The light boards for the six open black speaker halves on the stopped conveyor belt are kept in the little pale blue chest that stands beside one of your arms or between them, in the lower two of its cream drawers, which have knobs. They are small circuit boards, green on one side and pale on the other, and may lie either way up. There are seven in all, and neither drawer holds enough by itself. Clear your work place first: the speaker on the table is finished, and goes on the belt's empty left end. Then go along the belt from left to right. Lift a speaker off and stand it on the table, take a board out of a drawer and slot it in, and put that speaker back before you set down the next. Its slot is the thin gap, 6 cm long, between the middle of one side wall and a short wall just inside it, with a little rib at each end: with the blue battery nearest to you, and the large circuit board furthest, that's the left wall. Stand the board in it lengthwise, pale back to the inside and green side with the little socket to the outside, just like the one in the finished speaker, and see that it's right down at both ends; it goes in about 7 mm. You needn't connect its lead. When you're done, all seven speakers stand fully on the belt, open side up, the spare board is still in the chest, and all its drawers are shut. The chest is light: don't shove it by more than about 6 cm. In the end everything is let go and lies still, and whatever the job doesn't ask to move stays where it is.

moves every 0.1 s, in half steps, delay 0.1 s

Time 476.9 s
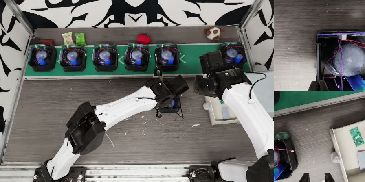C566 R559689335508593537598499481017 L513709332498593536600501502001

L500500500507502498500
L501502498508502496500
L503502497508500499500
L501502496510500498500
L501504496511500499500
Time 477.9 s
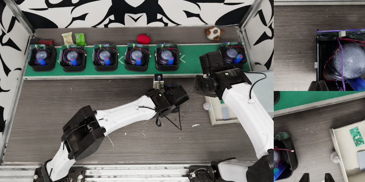C566 R559689335508593537598499481017 L513711331498587549600502502001

L499502494
L499500494
L502500494
L501500493
L501500496
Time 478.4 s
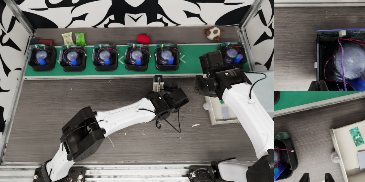C566 R559689335508593537598499481017 L513711331498585552600502502001

L501498496
L501500496
L501498496
L501498496
L501498496
L500498497
L500498497
hold
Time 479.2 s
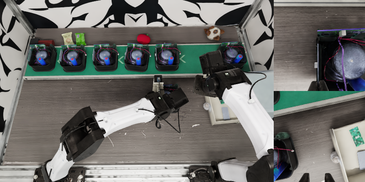C566 R559689335508593537598499481017 L513711331498585552600501502001

hold
hold
hold
L500500497502502501517
L498500499502502501517
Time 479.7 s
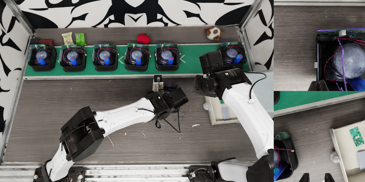C566 R559689335508593537598499481017 L513711330499586551600500502003

L499496502503500503512
L498486512507498501500
L500472513510498500500
L501460514508498499500
R480510499500492500505 L490438510507500501500
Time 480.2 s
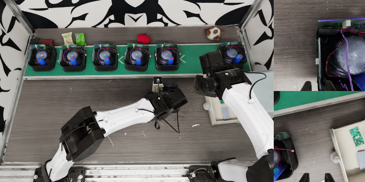C566 R559689335508593537598499481017 L512713329499588548600501501017

R462522500500486500505 L480420509508502499500
R442534499500478500500 L458420504506504499500
R439542499499478502500 L446432503504504501500
R445540501500480500500 L436458502502504504500
R452532505502482501500 L442480502499504507500
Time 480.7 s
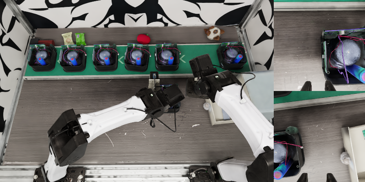C566 R551693334505593536600499490021 L508700328502587550600498499017

R462524505502486501500 L456492500498504506500
R469520503502488501500 L469494500499504504500
R473518501502490501500 L473492501
R474520500500490500500 L475490503
R477520499500490500500 L476490504500502503500
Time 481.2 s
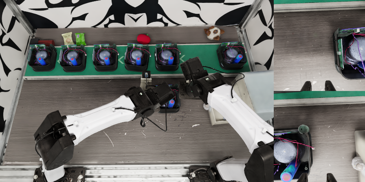C566 R545696335502593538600499498021 L500698327501587548600500498017

R480520499500492500500 L478490505
R481518498500492500500 L476492504
R480516499499492502500 L475494503500502503500
R486514499499492502500 L481496505
R488512498 L488496505
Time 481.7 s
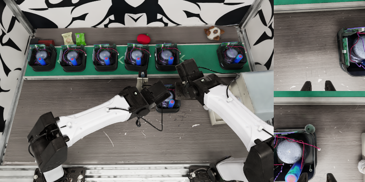C566 R542698335500593538600499502021 L497696327501588548600501497017

R493510496 L492498506
R493510496 L492498506
R494510495 L492498506
R494510495 L492498506
R495508496 L493500505
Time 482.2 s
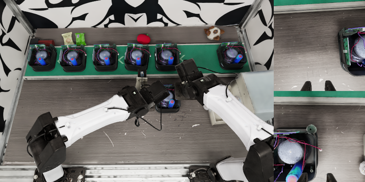C566 R541698335499593538600499503021 L497696327501588548600501496017

R496504499 L495498503
hold
hold
hold
hold
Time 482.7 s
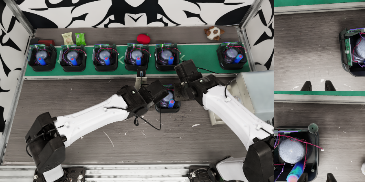C566 R540699335499593537600500504021 L496696327501588548600501496017

hold
R500522500
R497542500500502500500
R496558502
R495554506
R494542513506504502500
R495528516509504502500
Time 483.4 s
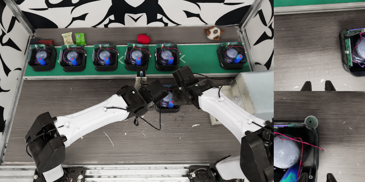C566 R540709333500594534600498505021 L496696327501588548600501496017

R496522515507504501500
R497518513506504502500
R501516511504506501500
R504514508504506501500
R502512507504506501500
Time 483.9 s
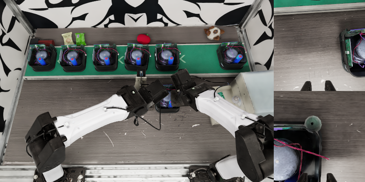C566 R539714334499593536600499506021 L496696327501588548600501496017

R503512505503506500500
R502514507503506500500
R505510507503506500500
R503506505
R503500505
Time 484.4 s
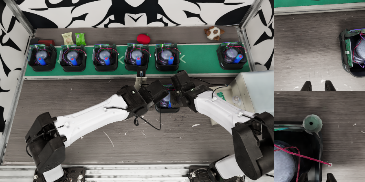C566 R539717334499593536600499505021 L496696327501588548600501496017

R503498505
R505500504
R506500502
R506500502
R506500502
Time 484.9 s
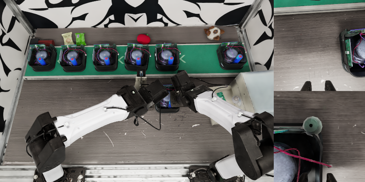C566 R539717335499593537600500504021 L496696327501588548600501496017

R504500501
hold
hold
hold
hold
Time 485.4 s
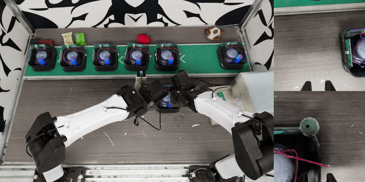C566 R540717335500593537600499503021 L496696327501588548600501496017

R500500500500500500478
R500500500500500500478
R500500500500500500493
hold
R498488499
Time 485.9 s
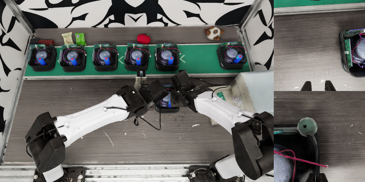C566 R540717335500593538600499503003 L496696327501588548600501496017

R498474499
R500448500
R499422502
R507398511
R513378526507500504498
R528368554515500507498
R548368571516502508498
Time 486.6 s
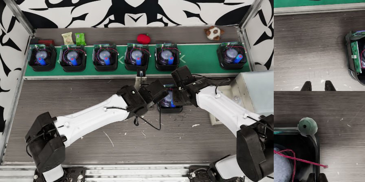C566 R543709334504595531600495502003 L496696327501588548600501496017

R557390573514502509498
R556410567512500507498
R549430563509498508498
R524452546506494508498
R526458550508496506498
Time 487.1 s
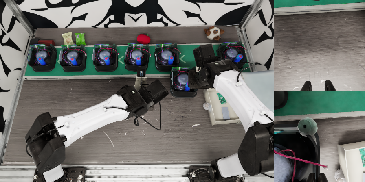C566 R557696345506594533600495495003 L496696327501588548600501496017

R534454559511498509498
R544450575514500509498
R534448566516500508498
R531454569518496507498
R530462574515492507498
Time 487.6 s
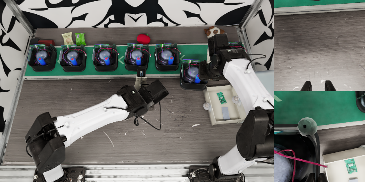C566 R567695353508595531599495490003 L496696327501588548600501496017

R534466588515490507498
R537472597516488508498
R531476601516486508498
R522478603516482508498
R510486604516482508498
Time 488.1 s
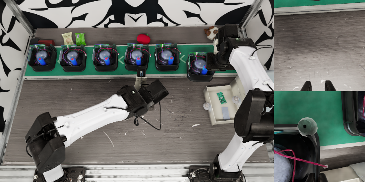C566 R576698366507595530600495493003 L496696327501588548600501496017

R504488599516482508498
R499486587516484508498
R496486574516486508498
R495482563516488508498
R494476555518490507498
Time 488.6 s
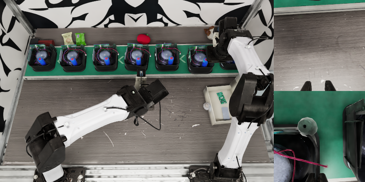C566 R579706379504596529600496499003 L496696327501588548600501496017

R493476546519492508498
R491478539518494507498
R492482535518494507497
R492486532515494507498
R493492528513496506498
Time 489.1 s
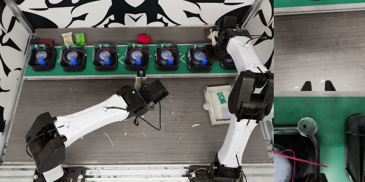C566 R579707383503595531600497501003 L496696327501588548600501496017

R493496525512496507498
R494496521511496506498
R495498519509496505498
R495502516507496504498
R496500515507496504497
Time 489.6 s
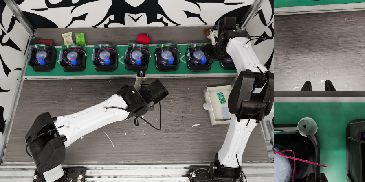C566 R579708384502594534600498501003 L496696327501588548600501496017

R494500513505496504498
R497498510505496504498
R497498510
R497498510
R497498510
R495498509
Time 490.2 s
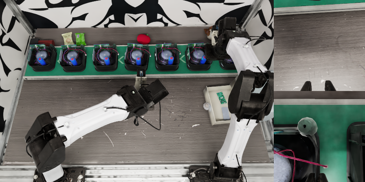C566 R579708385501594535600499502003 L496696327501588548600501496017

R496496507
R496496505
R497496503
R497496503
R497496503
